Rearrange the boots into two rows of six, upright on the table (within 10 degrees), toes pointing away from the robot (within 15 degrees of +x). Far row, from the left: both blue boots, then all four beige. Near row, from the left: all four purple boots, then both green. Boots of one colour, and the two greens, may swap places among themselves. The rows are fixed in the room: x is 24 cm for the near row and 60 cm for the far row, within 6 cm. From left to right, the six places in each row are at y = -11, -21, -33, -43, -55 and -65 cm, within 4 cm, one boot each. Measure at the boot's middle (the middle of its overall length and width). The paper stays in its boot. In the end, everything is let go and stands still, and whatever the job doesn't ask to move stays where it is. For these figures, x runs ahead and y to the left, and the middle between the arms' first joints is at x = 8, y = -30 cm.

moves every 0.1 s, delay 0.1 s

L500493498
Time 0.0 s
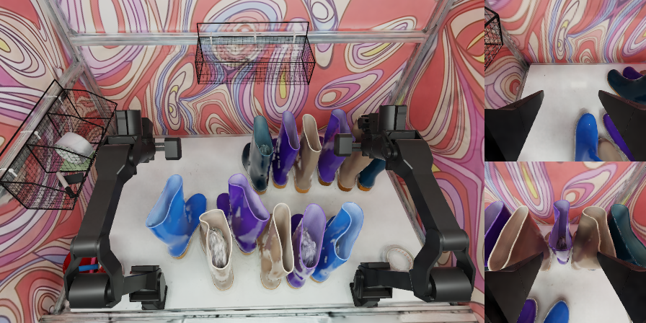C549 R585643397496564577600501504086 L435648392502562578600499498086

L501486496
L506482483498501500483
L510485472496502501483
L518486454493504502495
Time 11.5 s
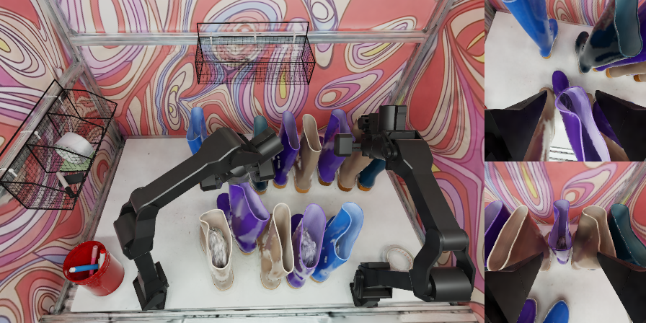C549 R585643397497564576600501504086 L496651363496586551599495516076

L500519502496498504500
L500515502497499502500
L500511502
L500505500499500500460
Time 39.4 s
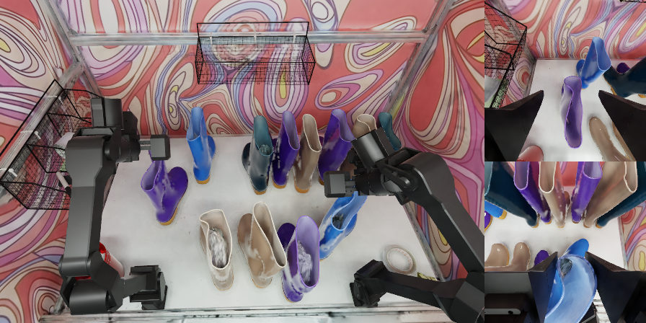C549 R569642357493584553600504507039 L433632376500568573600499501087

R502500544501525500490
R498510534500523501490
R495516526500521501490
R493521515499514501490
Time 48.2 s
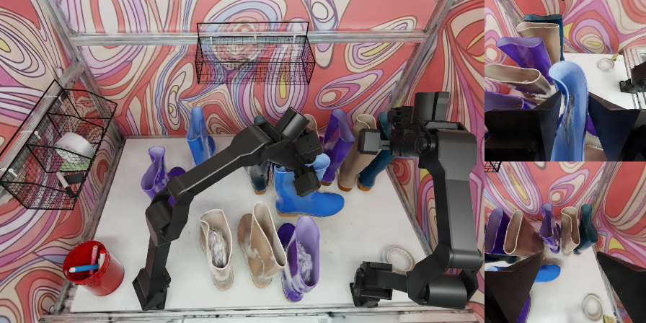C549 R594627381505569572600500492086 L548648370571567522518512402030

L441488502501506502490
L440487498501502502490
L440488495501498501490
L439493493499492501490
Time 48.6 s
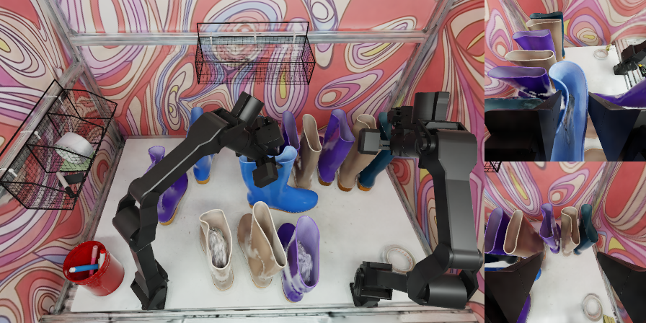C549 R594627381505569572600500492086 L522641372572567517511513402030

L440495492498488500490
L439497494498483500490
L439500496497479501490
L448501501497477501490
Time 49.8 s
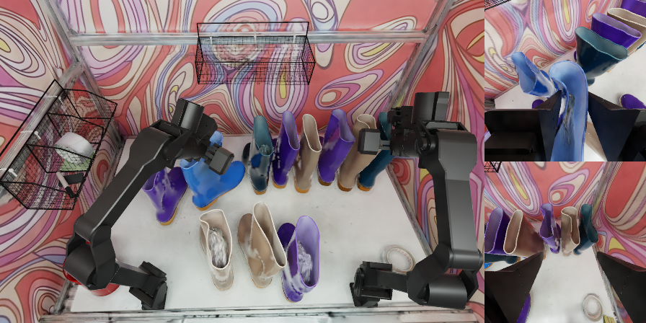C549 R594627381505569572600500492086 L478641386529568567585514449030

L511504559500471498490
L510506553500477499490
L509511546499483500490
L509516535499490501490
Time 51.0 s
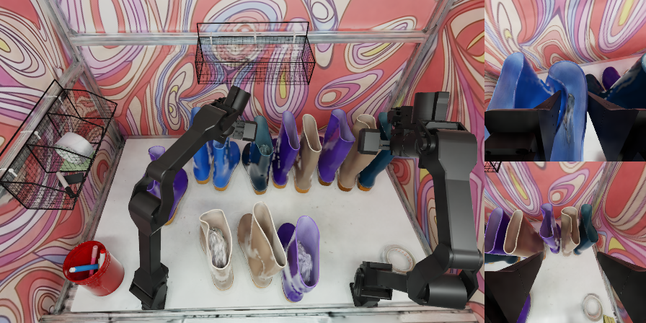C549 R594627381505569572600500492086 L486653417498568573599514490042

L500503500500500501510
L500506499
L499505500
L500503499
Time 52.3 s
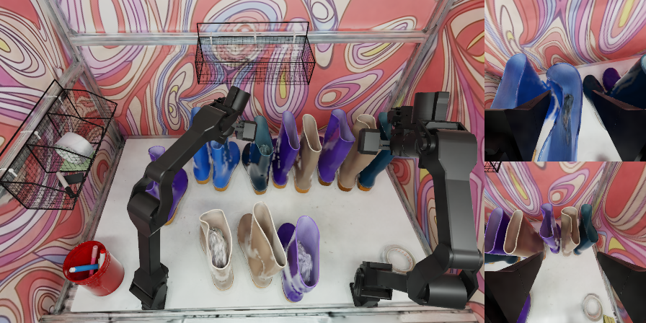C549 R594627381505569572600500493078 L486653417497568573598515490063

R472498492499489501466 L502475492499500498523
R461498488499484502487 L501469490501501498523
R445497483499478503506 L488470481500502497512
R437497480499474503500 L476472473498503496500
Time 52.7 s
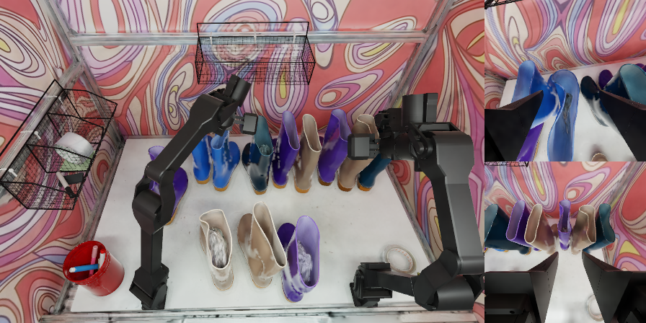C549 R581626377491570570599502510037 L486643413499569573599513490088

R432497478499472503500 L457479465497502496500
R432496476499472503500 L447484459497501496500
R433496475499472502500 L440490456498498496500
R432497475500472502500 L438493457500497496500
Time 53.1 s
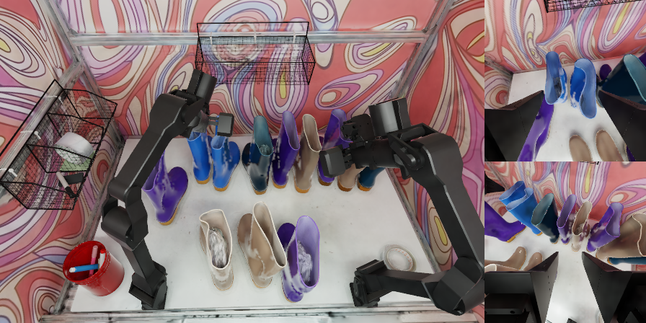C549 R554624367463570561588506547036 L468634399504571570599506488086

R433498474500474502500 L438497460501495497500
R433498474500475502500 L439498462502494497500
R434500474500477501500 L449499468502494498500
R434502474500478500500 L458499474502494498500
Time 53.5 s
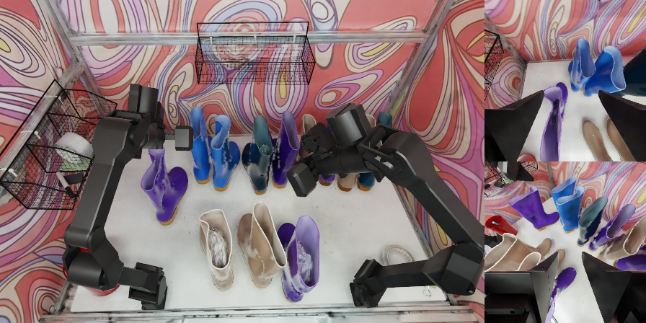C549 R526624356442569543565508575036 L444633383502570572600501496086

R434505474501479499500 L473499482502496499500
R435507474501481499500 L481499488502497499500
R438514477501483499500 L493500495
R442519479502486499500 L497500499
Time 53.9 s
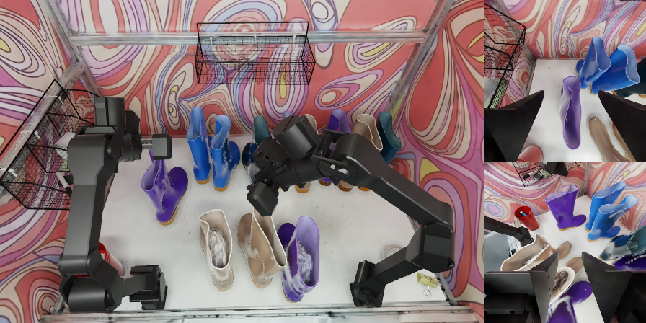C549 R500627344433570525542507591036 L433632377500568573600499501086

R455524486502490498500
R467526490501493498500
R482521497500497499500
R490515499
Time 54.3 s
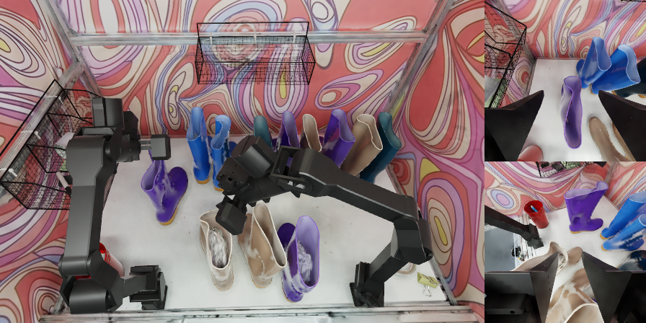C549 R483636339432571517530505595036 L433633377500568573600499501086

R496508499
R499503499
R500501500
hold
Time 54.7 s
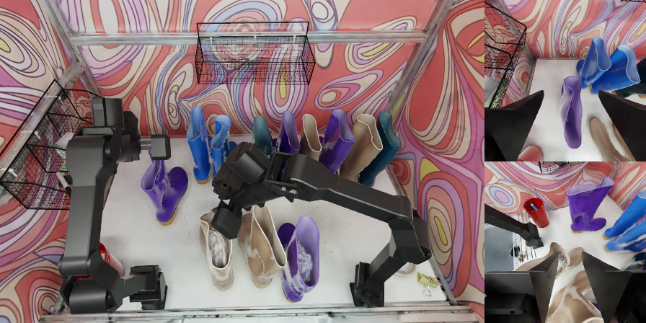C549 R481639338432571517529505596036 L433632377500568573600499501086

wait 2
R496504499
R493509500501500499500
R492517500
R493521501
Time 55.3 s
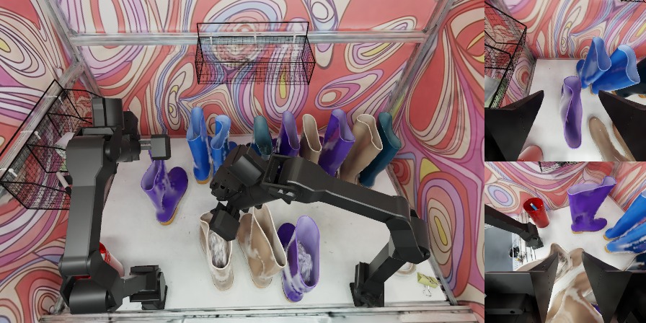C549 R480641338432571517529504596036 L433632377500568573600499501086

R494520501
R496515501
R498508500500500500463
R499504500500500500463
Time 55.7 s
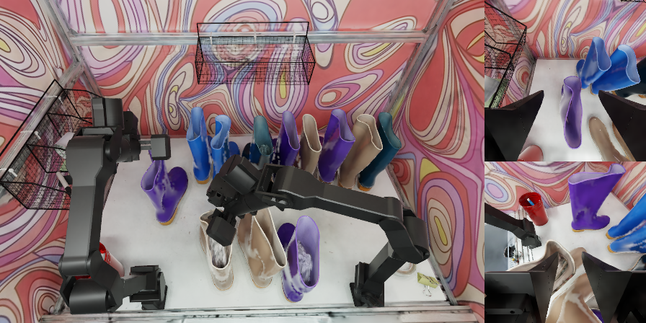C549 R478648338432571517529504596029 L433632377500568573600499501086

R500500500500500500479
R501500500500500500488
R500500501500500500488
R500499501500500500488
R500496500498500501490
R499492500497500501490
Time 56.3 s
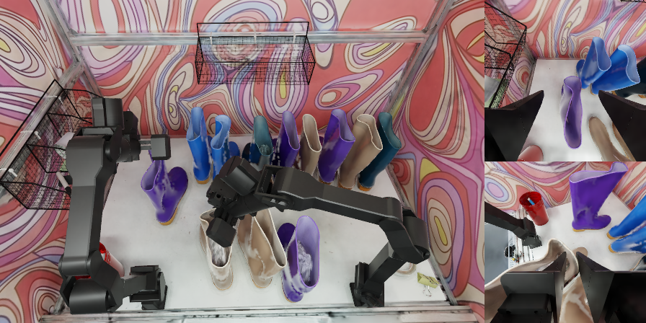C549 R478649338432571517528504596013 L433632377500568573600499501086

R500488501496500502490
R500486500496500502490
R499489499
R499494499499500501491
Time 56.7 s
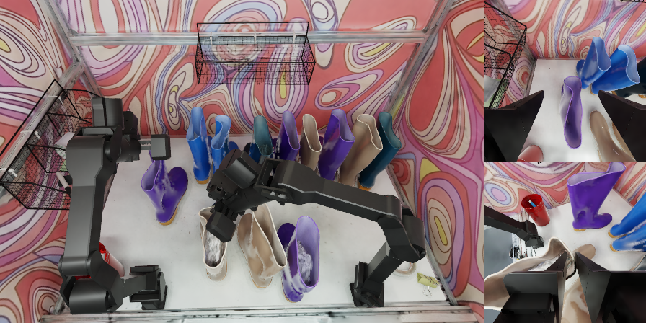C549 R478646339432572514529509595009 L433632377500568573600499501086

R500497499500500501492
R500497499500499501492
R500498499500499501492
R499497499
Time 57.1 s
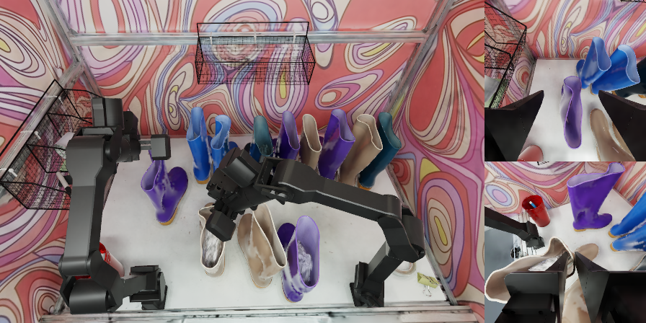C549 R478645339432572513529510595008 L433632377500568573600499501086

R499498499
R500498500
hold
hold
hold
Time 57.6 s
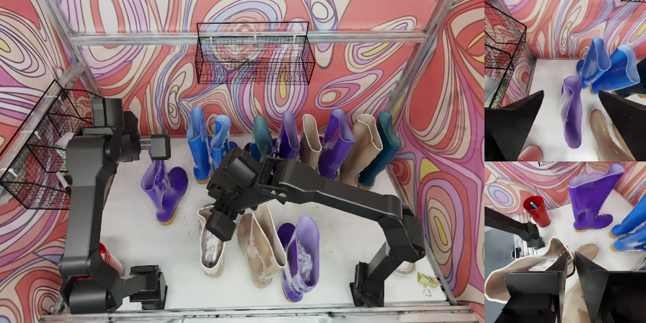C549 R478645339432572513529510595008 L433632377500568573600499501086

hold
R498498504499502499492
R495495508497504499492
R491491518495509499492
R488489526493512498492
R485490534493515498492
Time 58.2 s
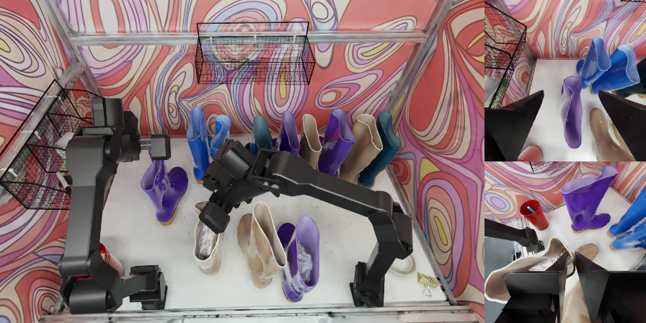C549 R475642344433573515536515592008 L433632377500568573600499501086

R483492537495517498492
R483499533498515499492
R485502527500512501492
R489505518500507501492
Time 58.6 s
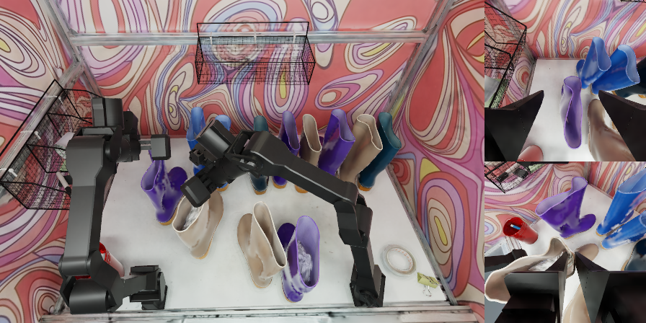C549 R468641358439575525555518581008 L433632377500568573600499501086

R492506512500504500492
R497504505
R499502501
hold
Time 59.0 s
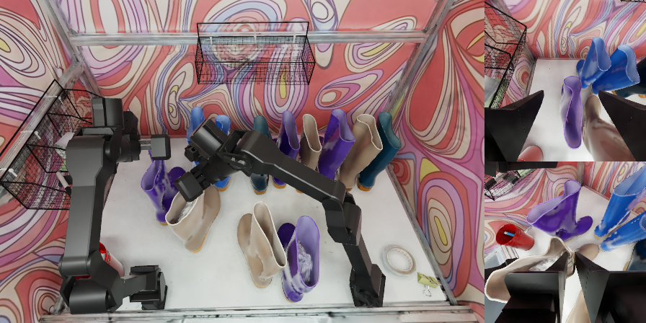C549 R466643362440575528559518579008 L433632377500568573600499501086

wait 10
R499502503
R498504505500501500492
R496509505499501499492
R495514505499500498492
R495512504
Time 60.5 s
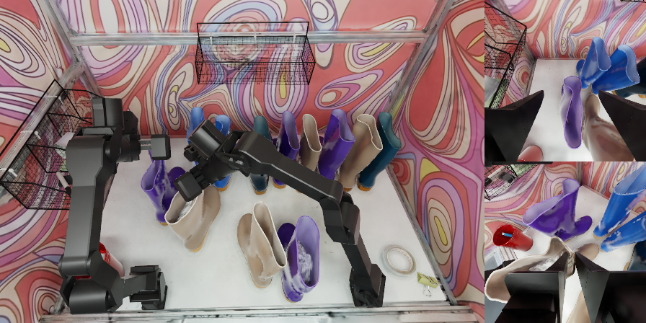C549 R465645364441576528560518578008 L433632377500568573600499501086

R496508504499500499492
R498504503499501500528
R499501501500500500528
R499501501500500500524
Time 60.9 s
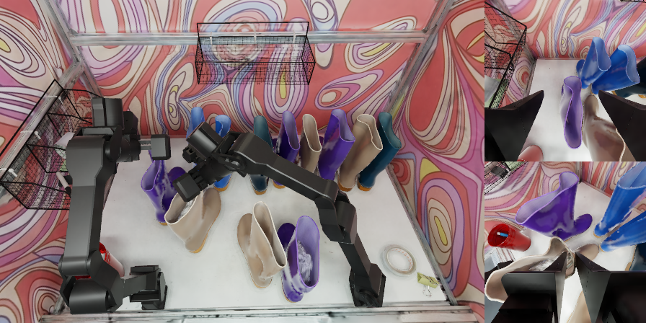C549 R464648365442576528561518577022 L433632377500568573600499501086

hold
R500503500
R500503500
R500504500
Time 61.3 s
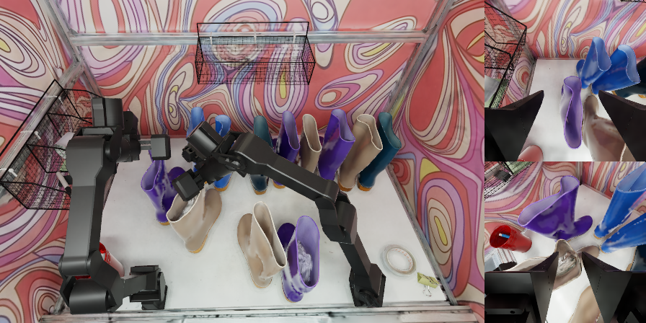C549 R463647365441576528560518578036 L433632377500568573600499501086

R500502500
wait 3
R502493500501500501500
R504487500502500502500
R511478498502502503533
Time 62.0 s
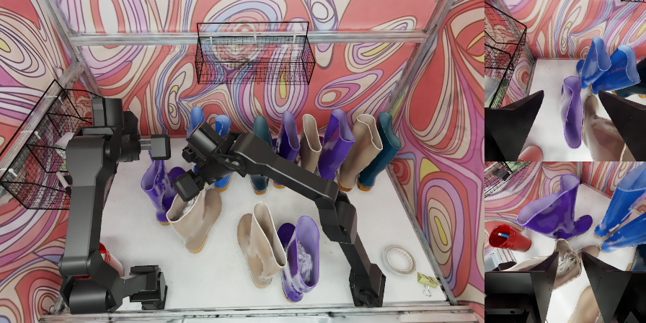C549 R464646365441576528560518578036 L433632377500568573600499501086

R516472494502504504533
R531474485500509501520
R543478477497515498500
R555485469495520496500
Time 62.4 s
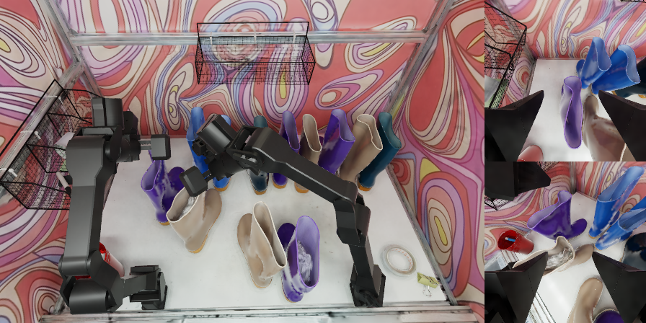C549 R473636361442573535566519572071 L433632377500568573600499501086

R561490465494522495500
R561498465495522494500
R558504467496521494500
R545514475496518493500
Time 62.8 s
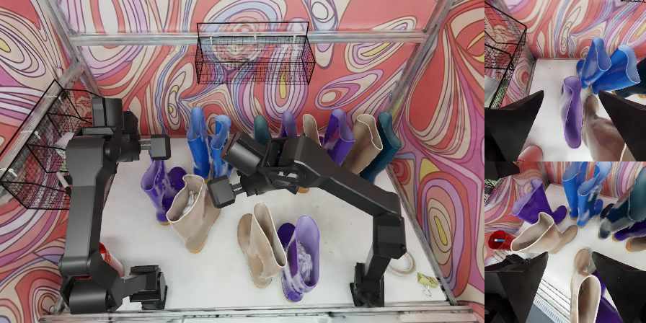C549 R496632349459580545586517548070 L433632377500568573600499501086

R534520482496515493500
R520520491498509494500
R511516495499505495500
R505508499499503497500
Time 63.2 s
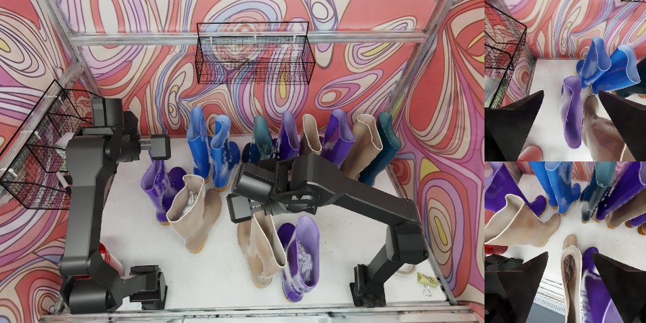C549 R509639342475584548594510532070 L433632377500568573600499501086

R501502499
hold
hold
hold
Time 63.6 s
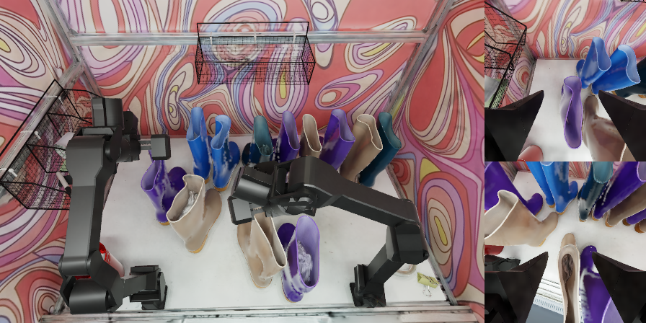C549 R509640342477585548595509530070 L433632377500568573600499501086

R498505500499500499500
R495510502499500498500
R496517502498501497500
R497521503498501497500
R498523504
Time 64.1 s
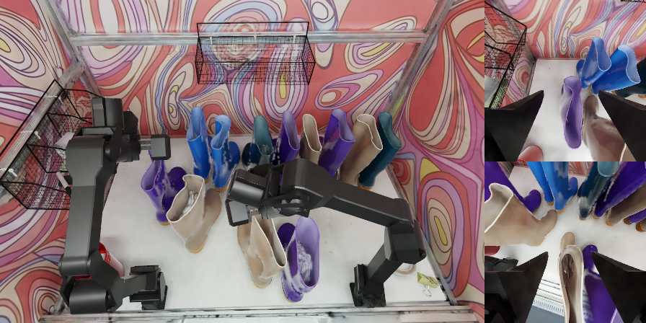C549 R508645343480586547595506529070 L433632377500568573600499501086

R498524503
R498518502
R499514502
R500506501500500500460
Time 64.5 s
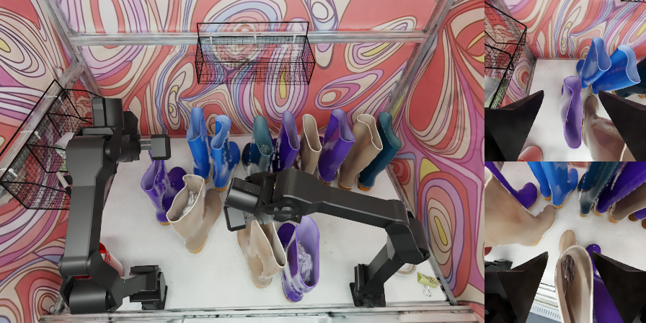C549 R507653344481587546596506528070 L433632377500568573600499501086

R500502501500500500460
R500500501500500501460
R500500500500500501463
R500500500500500500464
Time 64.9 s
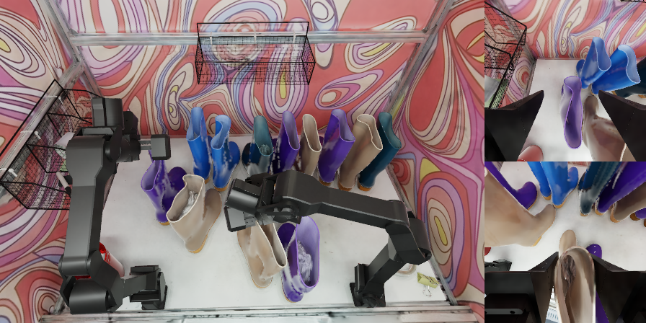C549 R507654344481587546596506528037 L433632377500568573600499501086

R500500500500499499464
R500500500500500500464
R500495499
R500492500
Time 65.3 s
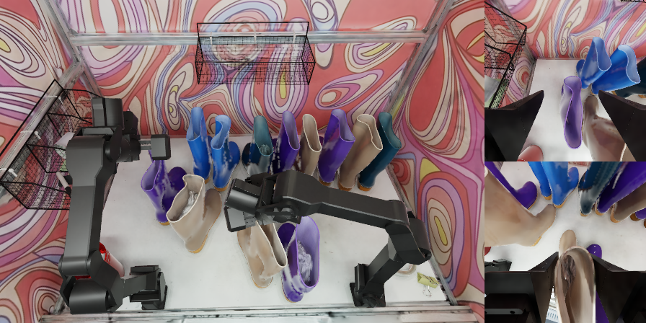C549 R507654344481587546596506529037 L433632377500568573600499501086

R500488501
R500486500
R500491500
R500496500
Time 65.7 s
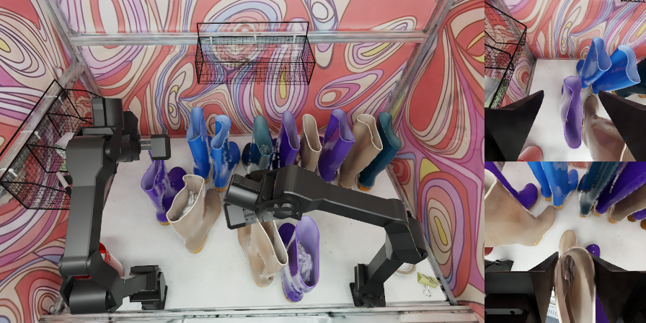C549 R507651344481587545596506529037 L433632377500568573600499501086

hold
R500498501
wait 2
R499495504500499500490
R499492507
R500485515500496499490
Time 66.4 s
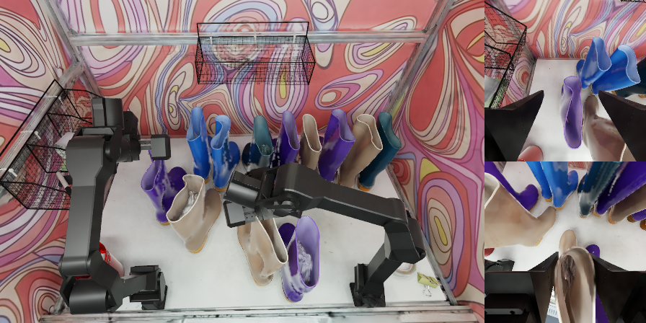C549 R507649345481587545596506529037 L433632377500568573600499501086

R501481521500494499490
R502475532501491500490
R503472540501489500490
R509475541501485500490
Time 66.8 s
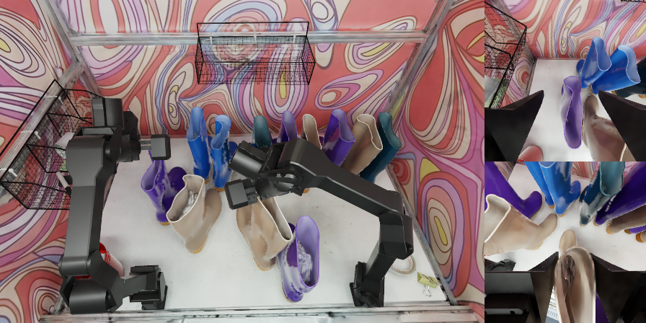C549 R507641355477587543592506538037 L433632377500568573600499501086

R514479538501483501490
R519487529501481500490
R524491523501481500490
R531498514500482499490
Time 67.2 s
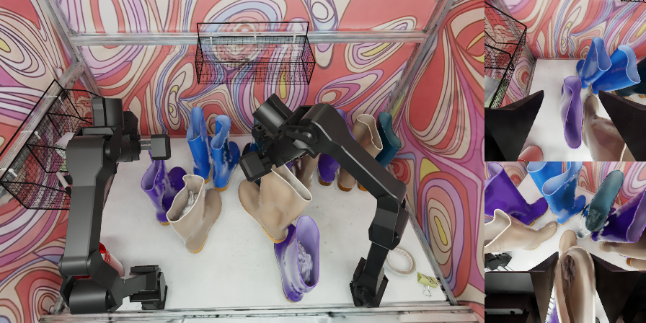C549 R513634369467587537581506558037 L433632377500568573600499501086

R537502509499483499490
R545508502498490498490
R551512498498497499490
R556514494499508499490
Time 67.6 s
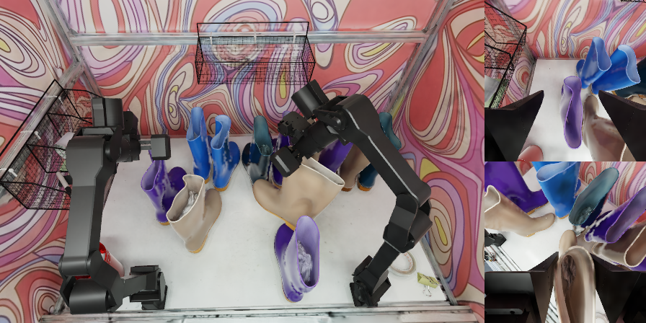C549 R530635372462588528570507571037 L433632377500568573600499501086

R559513492500517500490
R559510491500523500490
R559509491500527500490
R557507492500530500490
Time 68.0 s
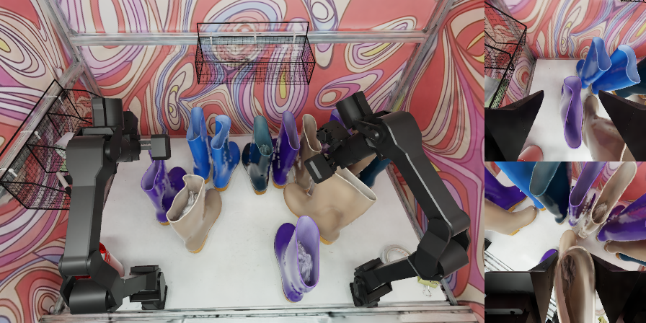C549 R554640369470588536585507552037 L433632377500568573600499501086

R556505493501531500490
R556502495501531500490
R555501497501530499490
R557500499500527499490
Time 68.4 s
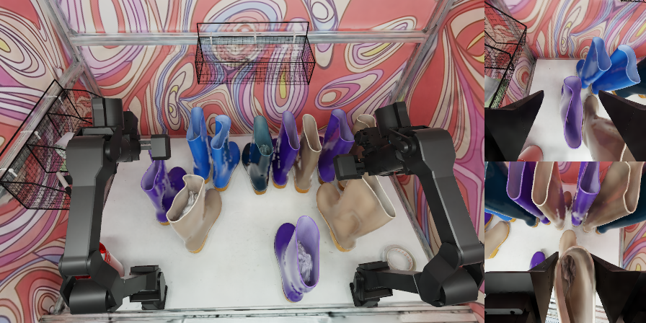C549 R578641368489588547599506512036 L433632377500568573600499501086

R558500499500525500490
R555503499500519500490
R549506499500513501490
R538513501500507501490
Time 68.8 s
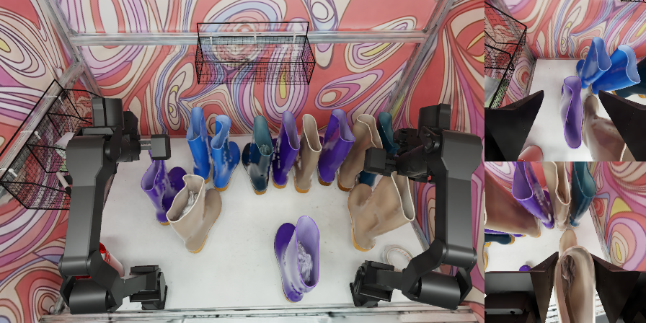C549 R601641367505588548598506480036 L433632377500568573600499501086

R530519500500504501490
R518523501
R512525501
R504520500
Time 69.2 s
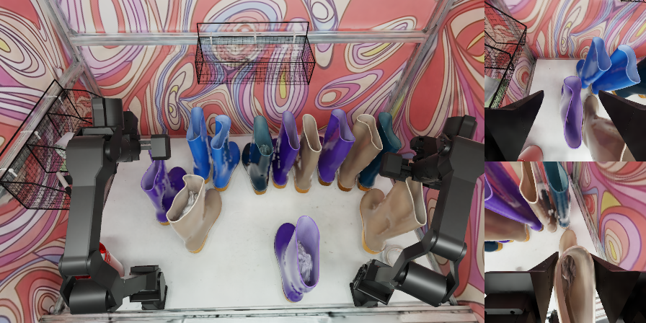C549 R612649368506588547596507475036 L433632377500568573600499501086

R501514500
R499506500500500500534
R500502501500500500534
R500500500500500500532
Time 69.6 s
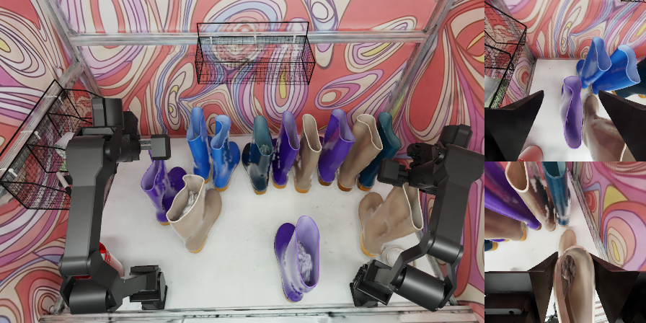C549 R613654368506588548597507475048 L433632377500568573600499501086

R500501500500500500511
hold
hold
hold
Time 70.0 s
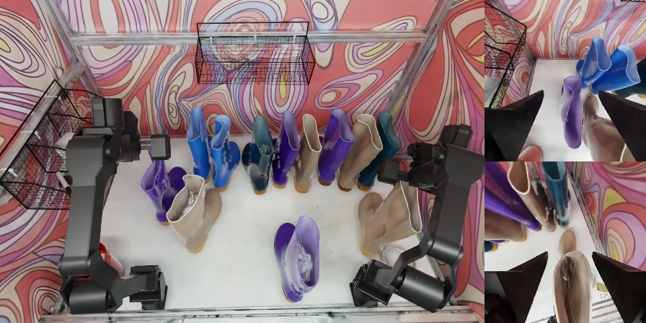C549 R613654368506587548597507475071 L433632377500568573600499501086

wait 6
R500493498
R500485497
R500475496
R500470495
R495464493502499499460
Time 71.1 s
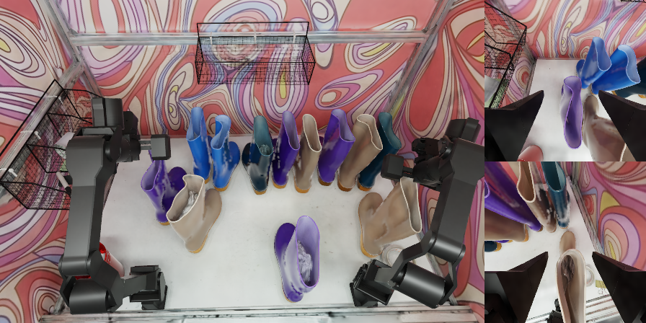C549 R613647367506587548596507475070 L433632377500568573600499501086

R490460491505499499460
R474461489510498499473
R462464486514496499495
R449473482514492502507
